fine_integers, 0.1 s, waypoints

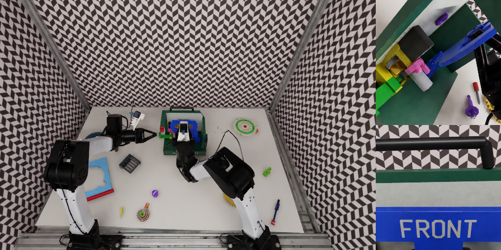R 459 -33 166, 100 -1 5, -1 -100 -2, 27. L 439 113 135, 25 -94 -24, -63 -35 70, 20. Camera -109 -52 870, 64 0 -77, 0 -100 0
45890,-3301,16574,-21624,294,-22651,2732,43914,11259,13482,18130,-4675,7252,1976

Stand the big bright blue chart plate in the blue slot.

45853,-3585,16094,-21827,237,-22642,0,43970,11246,13507,18157,-4771,7340,2040
